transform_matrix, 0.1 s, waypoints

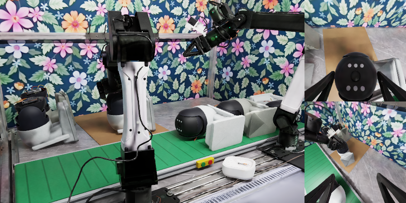R 355 -125 328, 64 57 -52, 66 -75 0, 95. L 463 145 164, 65 -30 -70, -24 -95 18, 93. Camera -436 544 411, 81 -51 -27, -53 -85 1
right matrix: 0.388 0.661 0.642 0.355 0.343 -0.750 0.565 -0.125 0.856 0.001 -0.518 0.328; gripper: 0.095
left matrix: 0.718 -0.245 0.651 0.463 -0.051 -0.952 -0.302 0.145 0.694 0.184 -0.696 0.164; gripper: 0.093

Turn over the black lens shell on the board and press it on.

right matrix: 0.467 0.574 0.673 0.350 0.328 -0.819 0.471 -0.147 0.821 0.000 -0.571 0.317; gripper: 0.096
left matrix: 0.778 -0.233 0.584 0.463 -0.074 -0.956 -0.284 0.149 0.624 0.177 -0.761 0.152; gripper: 0.096
